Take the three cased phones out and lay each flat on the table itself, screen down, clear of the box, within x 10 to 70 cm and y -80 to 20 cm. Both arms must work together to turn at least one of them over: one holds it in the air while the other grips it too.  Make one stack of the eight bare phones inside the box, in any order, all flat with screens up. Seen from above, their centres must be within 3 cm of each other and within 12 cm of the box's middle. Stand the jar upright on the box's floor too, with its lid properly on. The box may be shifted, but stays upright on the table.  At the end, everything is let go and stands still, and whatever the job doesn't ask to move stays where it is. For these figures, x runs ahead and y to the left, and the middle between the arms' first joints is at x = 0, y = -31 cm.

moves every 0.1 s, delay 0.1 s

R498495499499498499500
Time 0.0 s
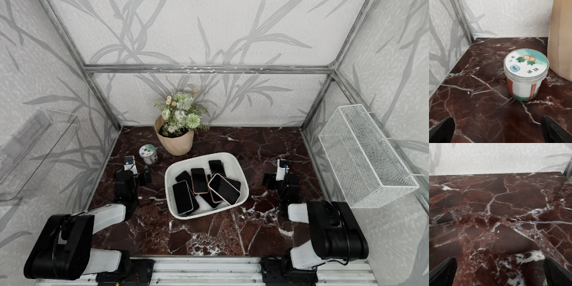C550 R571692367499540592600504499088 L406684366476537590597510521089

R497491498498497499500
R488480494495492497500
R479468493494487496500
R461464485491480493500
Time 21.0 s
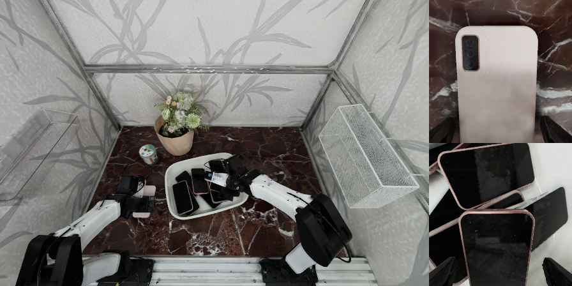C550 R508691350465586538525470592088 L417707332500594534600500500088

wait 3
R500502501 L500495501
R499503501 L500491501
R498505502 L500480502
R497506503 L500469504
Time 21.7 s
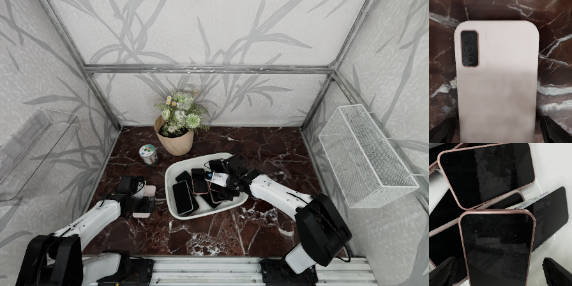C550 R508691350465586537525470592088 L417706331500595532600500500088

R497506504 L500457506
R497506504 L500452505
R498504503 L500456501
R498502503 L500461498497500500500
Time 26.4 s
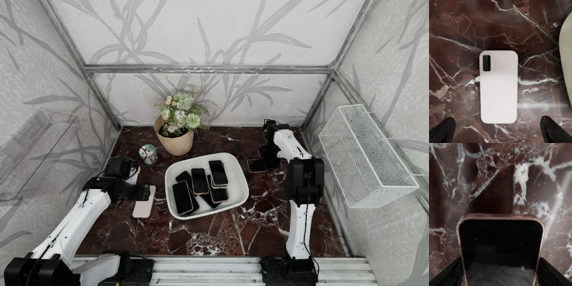C550 R565698376504600501511500401072 L418683335500594533600500500088

R507518499499504499490
R507508499499503499490
R507503496498502499490
R506502493496501499490
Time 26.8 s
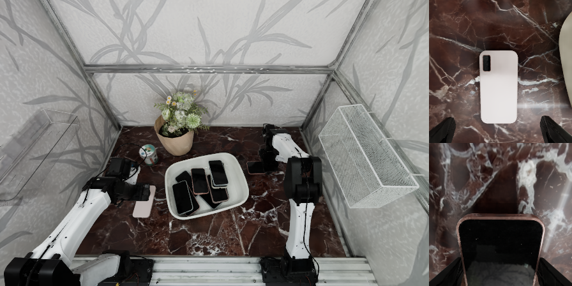C550 R565704378504600503507503400072 L418683335500594533600500500088

R506502491495501499490
R506501491495501499490
R506501491495501499490
R506500491495501499490
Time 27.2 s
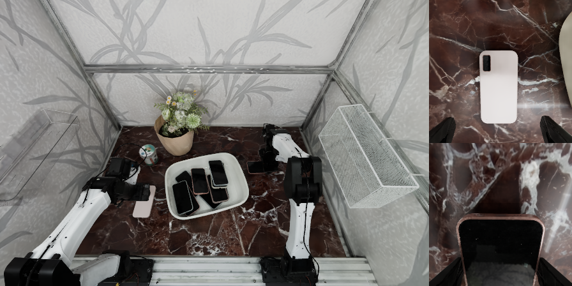C550 R566705378504600503506502400072 L418683335500594533600500500088

R504499493496500499490
R502498496
R500497499
R500497502
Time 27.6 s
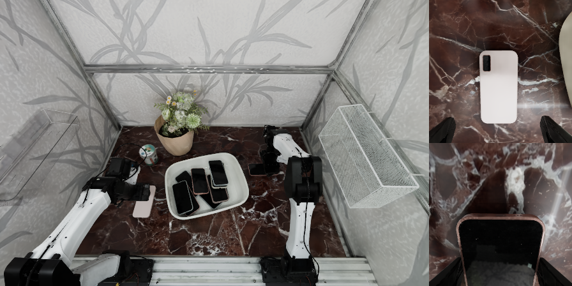C550 R567705375505600498506498400072 L418683335500594533600500500088

R500498502
R499498502
hold
hold
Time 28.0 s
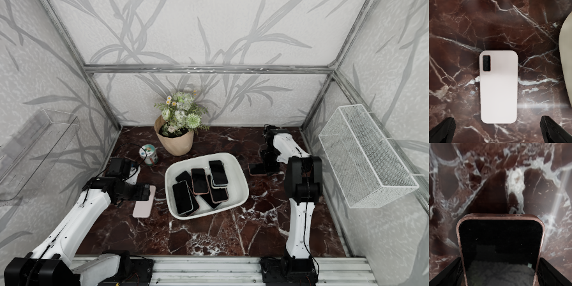C550 R567705375505600499506498400072 L418683335500594533600500500088

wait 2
R500502501
R500505501500498500490
R500507501
R500509501
R500511501
R500513500
R500512499
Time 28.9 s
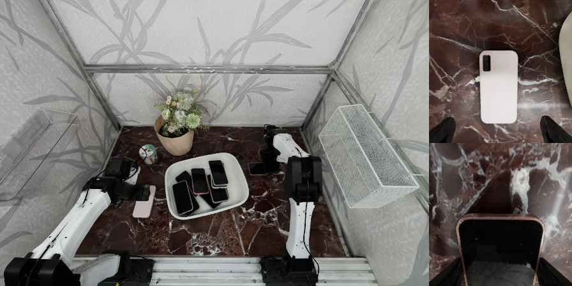C550 R567705377505600500507499400072 L418683335500594533600500500088

R500511498
R500509497
R500508497
R500508496
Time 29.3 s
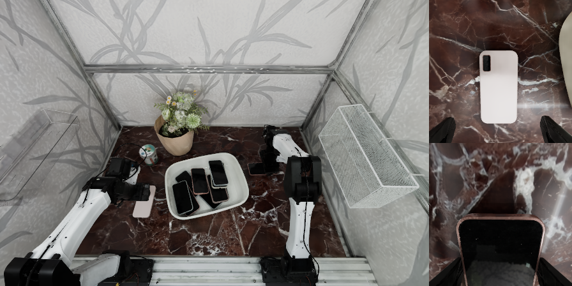C550 R567706377505600500507500400072 L418683335500594533600500500088

R500508496
R500506497499499500517
R500503499500500500517
R500501500501500500514
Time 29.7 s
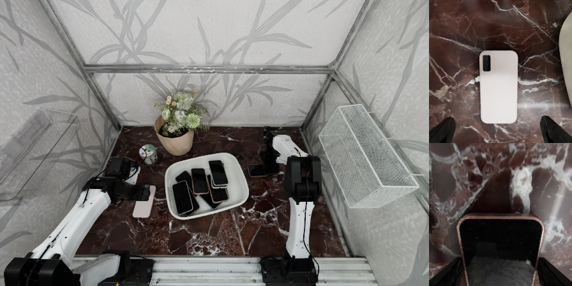C550 R567708376505600499507499400087 L418683335500594533600500500088

hold
hold
R500498500
R500492501
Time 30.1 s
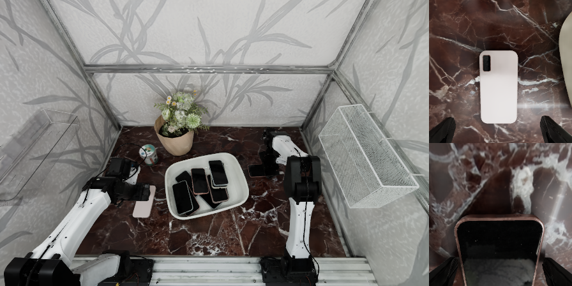C550 R567709376505600499507499400087 L418683335500594533600500500088

R500487500
R500471500
R500456501
R497441502501495500500
R495433498501490501500
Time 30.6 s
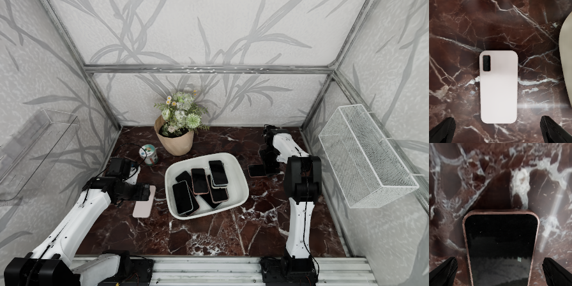C550 R567702377505600499508499400087 L418683335500594533600500500088

R478431491501476503500
R461432484500463504500
R440442480501452506500
R427451479501446507500
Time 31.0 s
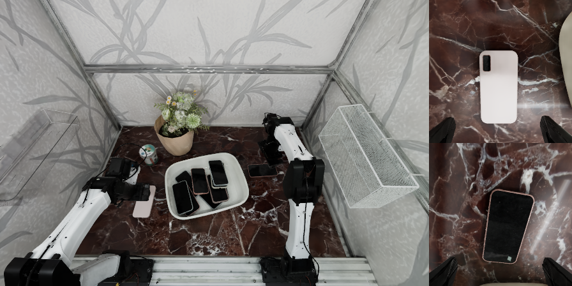C550 R559684378504600503535502407087 L418683335500594533600500500088

R424464478501444508500
R426470481502445508500
R427478483504445509500
R426484484504445509500
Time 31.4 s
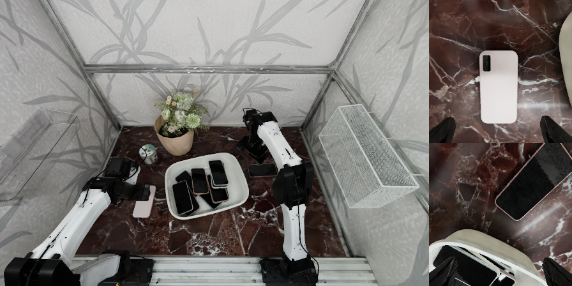C550 R538677374497600505575505434087 L418683335500594533600500500088

R425496485504445509500
R425505487505445509500
R437521490504451507500
R448530494504457507500
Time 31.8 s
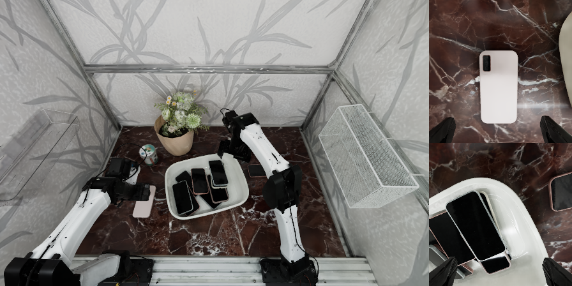C550 R514676369488599505599512489087 L418683335500594533600500500088

R465529499503468507500
R476525502503477506500
R483515504502486506500
R486508503502491505500
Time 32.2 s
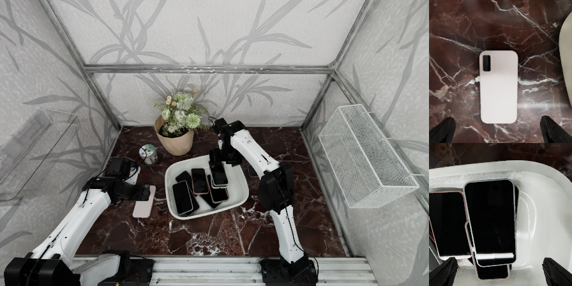C550 R509684368486599503598514515087 L418683335500594533600500500088

R487502502501495505500
R489503500500497505500
R489502499499498504500
R490502498499498504500
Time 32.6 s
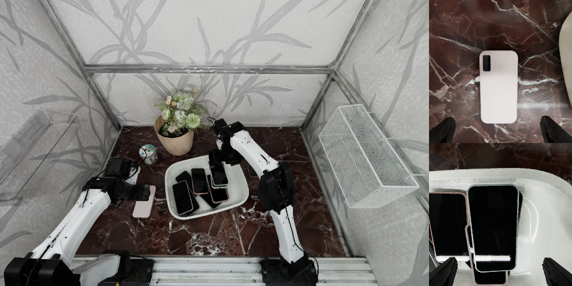C550 R508684369484599504597515518087 L418683335500594533600500500088

R491501499499498504500
R493501500499499503500
R496501500
R498501500
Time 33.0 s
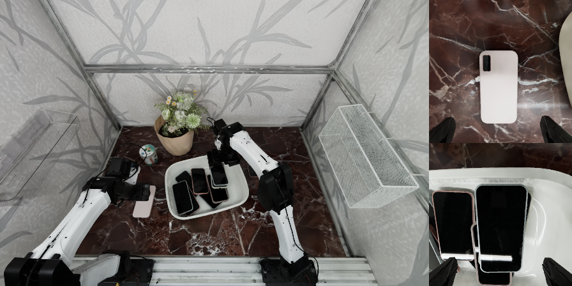C550 R506684369481598503596518520087 L418683335500594533600500500088

hold
R500497501
R500497501
R500498501
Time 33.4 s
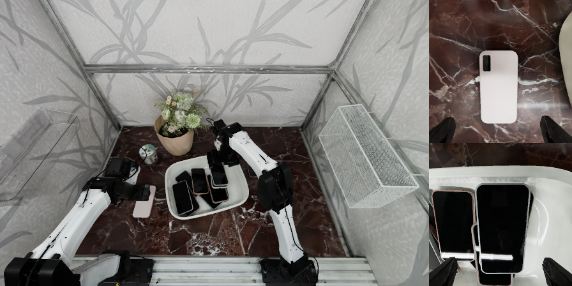C550 R505685368481598502596519520087 L418683335500594533600500500088

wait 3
R500504502
R500510503
R499520505500501501500
R498530506
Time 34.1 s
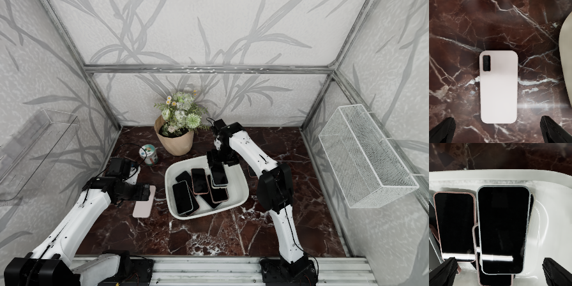C550 R505685369480598503596519520087 L418683335500594533600500500088

R498533504
R498528504
R498518503
R499510502
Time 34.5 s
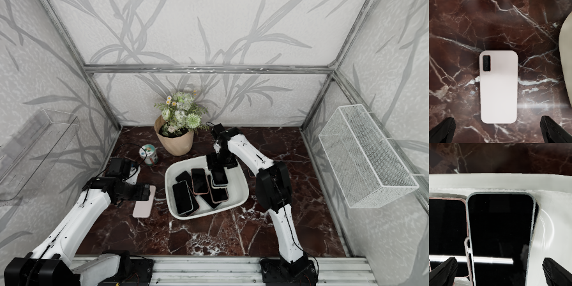C550 R504693370480598502596519520087 L418683335500594533600500500088

R500506500
R501506499
R501506498
R502506497
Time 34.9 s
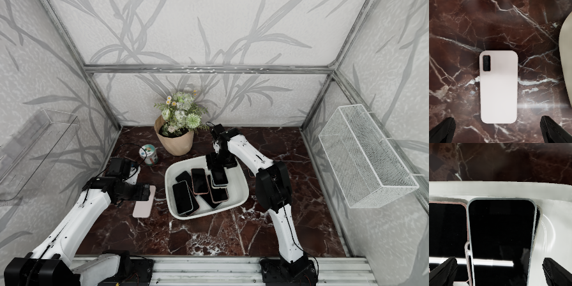C550 R504693371479598504596520520087 L418683335500594533600500500088

R502506497
R501504498
hold
hold
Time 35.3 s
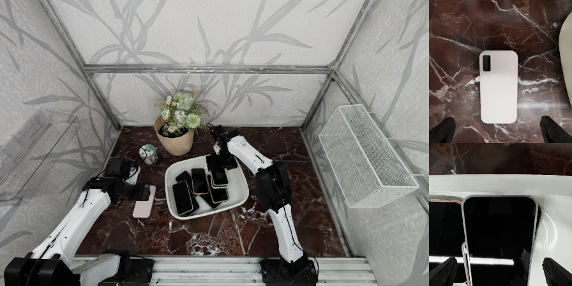C550 R504695370480598502596520519087 L418683335500594533600500500088

hold
R501503501
R500505501
R500508500
R500509499
R499509499
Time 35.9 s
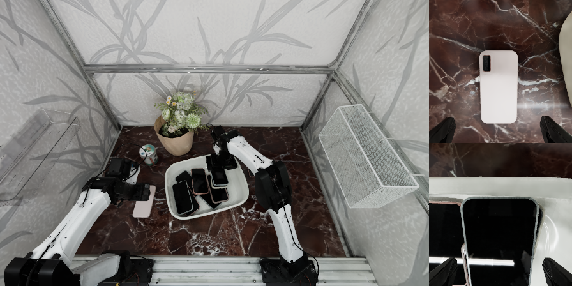C550 R504696370480598502596520519087 L418683335500594533600500500088

R498508500
R498505501
R499504500
R499502499
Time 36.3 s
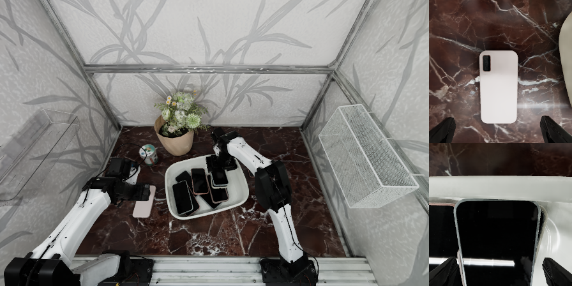C550 R504698370479598503596520519087 L418683335500594533600500500088

hold
R499501499
R500501499
R500501499
hold
R500501499500500500469
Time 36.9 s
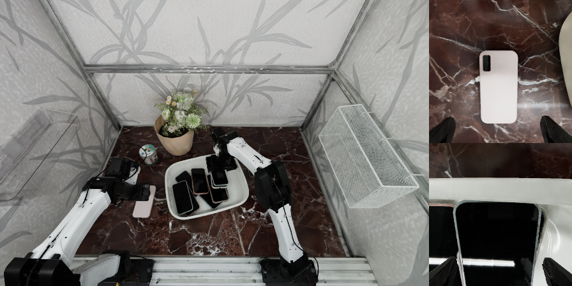C550 R504698370479598503596520519087 L418683335500594533600500500088

R500501499500500500469
R500500499500500500483
R500500499500500500485
R500500499500500500485
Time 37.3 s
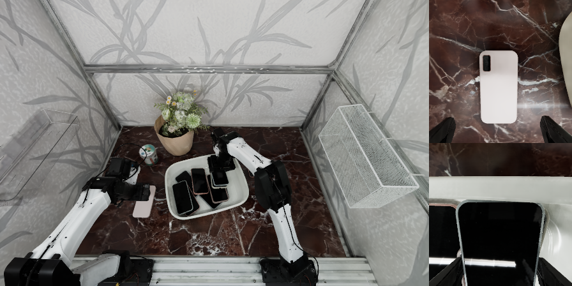C550 R504698370479598503596520519072 L418683335500594533600500500088

R500500499500500500485
R500496500
R501491500
R501477500
R502464501
R507446504500509499490
R512435505499518498490
R532438504496533495490
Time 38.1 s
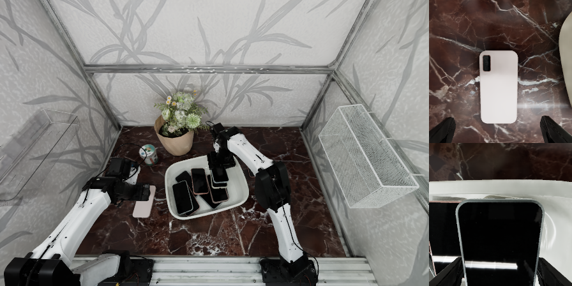C550 R503687372479598504597520514072 L418683335500594533600500500088

R551448502492544493490
R569467500489552491490
R580480502489556490490
R581492503491557489490
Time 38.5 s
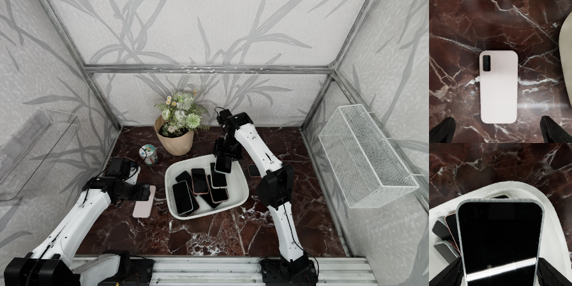C550 R517675373486599505594515470072 L418683335500594533600500500088

R578493503494557490490
R575495503497557491490
R574493505502557491490
R574500508505557490490
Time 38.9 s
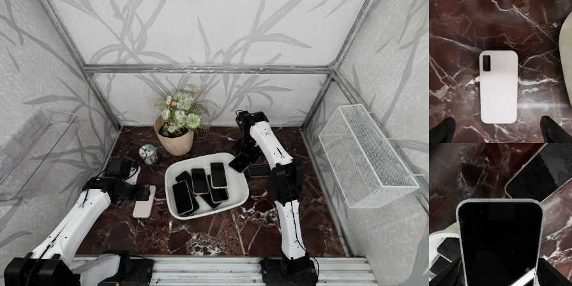C550 R537682373496600497570500428072 L418683335500594533600500500088

R572509511506556489490
R561521512507548490490
R551528513508540491490
R534525512509526493490
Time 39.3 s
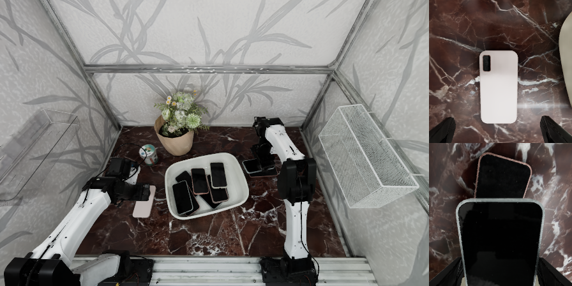C550 R557693373504600492524492403072 L418683335500594533600500500088

R522518514510516495490
R513507515510508496490
R511501514509504496490
R510493511507503496490
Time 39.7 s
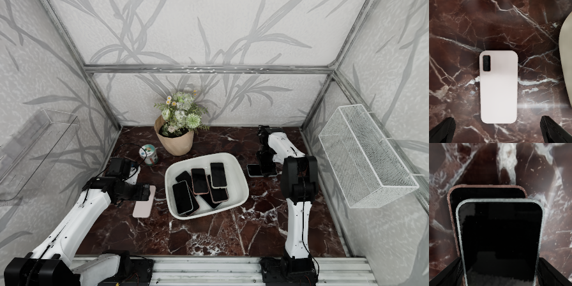C550 R562705374506600495508494400072 L418683335500594533600500500088

R510489508505502496490
R509488505504502498490
R509487503503502498490
R509487502502501498490
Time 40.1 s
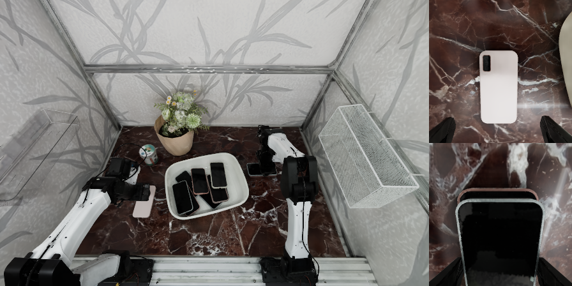C550 R562705375507600497507497400072 L418683335500594533600500500088

R508487501502501498490
R507487501502501498490
R507488501502501498490
R506488501
R504489502
R502492502
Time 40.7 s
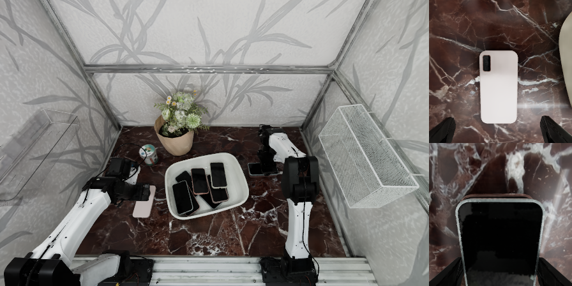C550 R564703375509600498506498400072 L418683335500594533600500500088

R500496502
R499499502
R499500502
R499500502
hold
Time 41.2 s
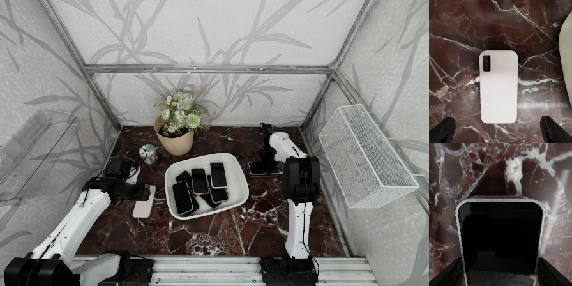C550 R564702375509600499506498400072 L418683335500594533600500500088

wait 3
R500504501
R501507501500499500490
R501511501
R501514501
R501514500
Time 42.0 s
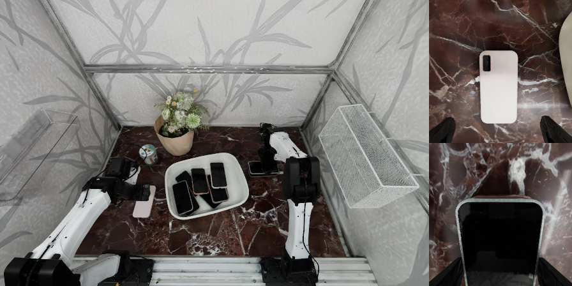C550 R564702377509600501506500400072 L418683335500594533600500500088

R501513498
R501512497
R501512496
R501512496
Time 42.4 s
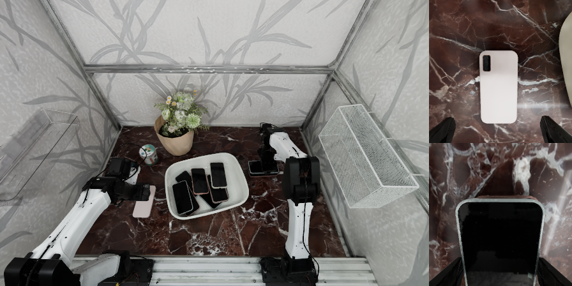C550 R564702377509600501506501400072 L418683335500594533600500500088

R501512496
R501511496
R501509498
R501507498498499500517
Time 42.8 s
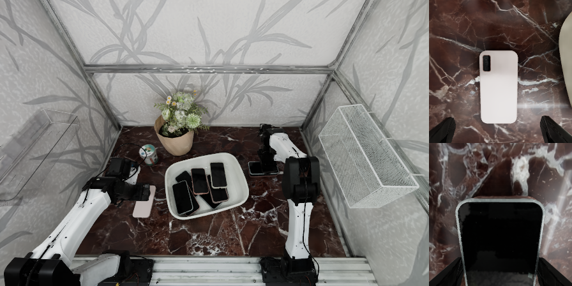C550 R564704376509600501506500400072 L418683335500594533600500500088

R501506499498499500517
R501506499498500500514
R500506499
R500505499
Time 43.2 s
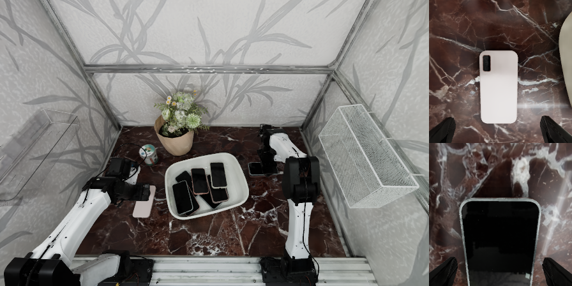C550 R564705376509600500507499400087 L418683335500594533600500500088

R499502499
R499494500
R500488500
R500473500
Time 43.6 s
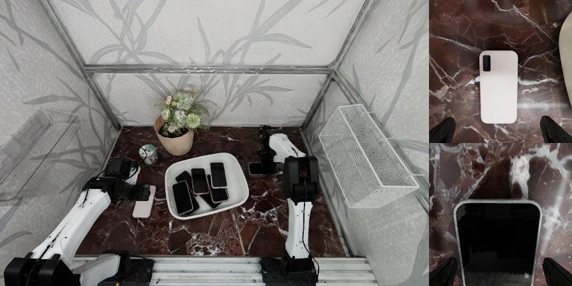C550 R564705376509600499507498400087 L418683335500594533600500500088

R500461500
R499449499501499500500
R498444495500498500500
R482447488500483500500
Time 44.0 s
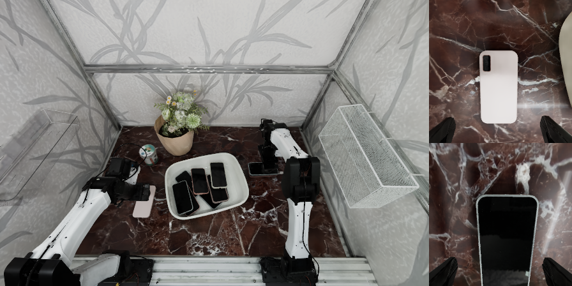C550 R564695378509600501507501400087 L418683335500594533600500500088

R466450483501469501500
R447460478502457501500
R432463479505449501500
R426470480507446502500
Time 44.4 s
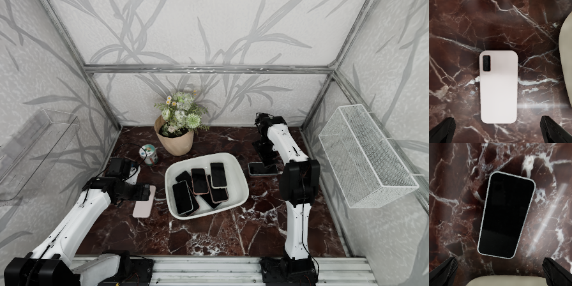C550 R552684375508600504540501408087 L418683335500594533600500500088

R427477482507446502500
R429484486508447503500
R429487488509447504500
R428490488510447504500
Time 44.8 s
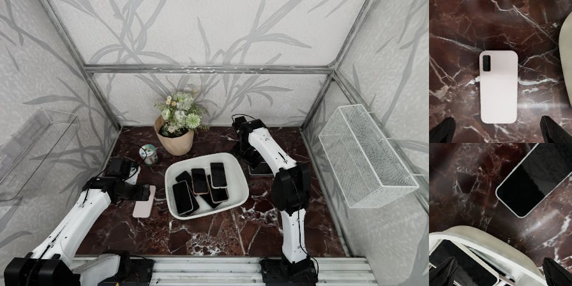C550 R530682370505599509582502442087 L418683335500594533600500500088

R426490489511447505500
R435494492511452505500
R444498494511458505500
R463501498509469505500
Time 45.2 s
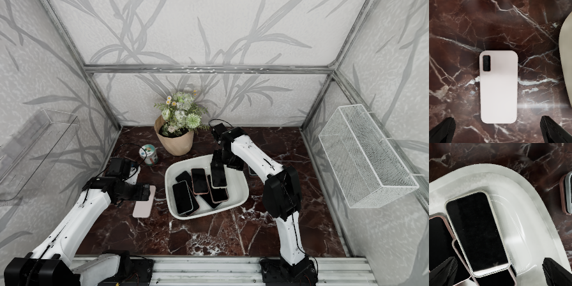C550 R513684367499599515598504483087 L418683335500594533600500500088

R475500501507477505500
R482493503506486506500
R486489503505491506500
R487488501504495506500
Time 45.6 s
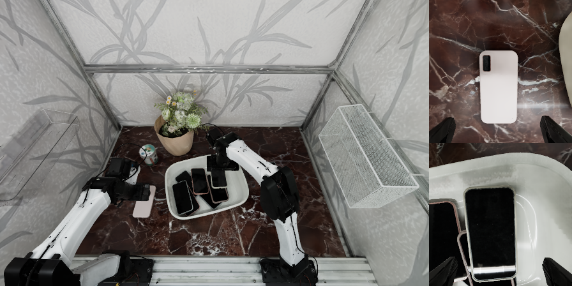C550 R507688367495598518600504505087 L418683335500594533600500500088

R489489499503496506500
R489489498503497506500
R490489498503498506500
R491487499503498505500
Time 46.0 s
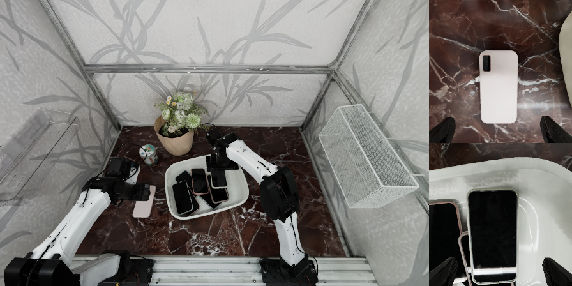C550 R507688367494598518600505507087 L418683335500594533600500500088

R492486500503499504500
R495490500502499503500
R498495501
hold
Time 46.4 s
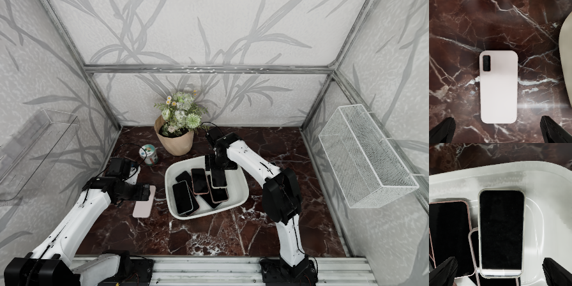C550 R505685366490597520599509508087 L418683335500594533600500500088

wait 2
R501503503
R500507505501501500500
R500516509502501501500
R500526513502502502500
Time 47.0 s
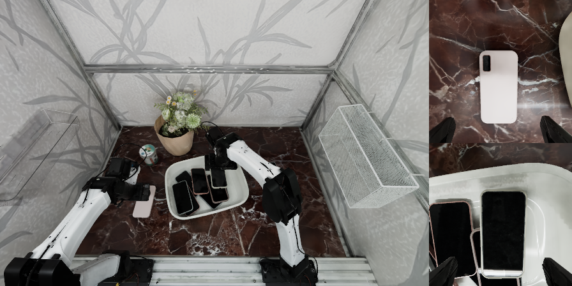C550 R504685367488597522599510509087 L418683335500594533600500500088

R501534512
R500536512
R501535511
R502536507
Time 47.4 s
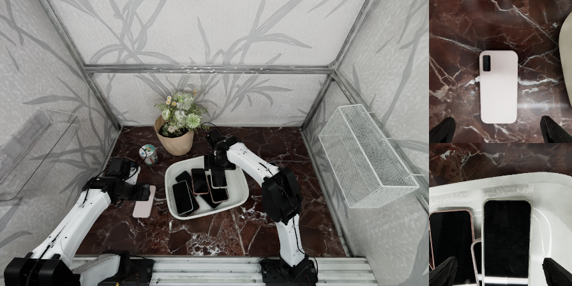C550 R503689370486596526599513509087 L418683335500594533600500500088

R504532503497501498500
R504527501497501498500
R504523501497501498500
R505522500497501498500
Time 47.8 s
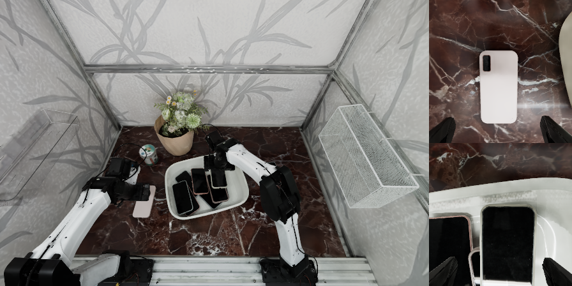C550 R502692371485595527599513509087 L418683335500594533600500500088

R505521499496501498500
R506522498496501497500
R505519499496501498500
R504514499497501498500
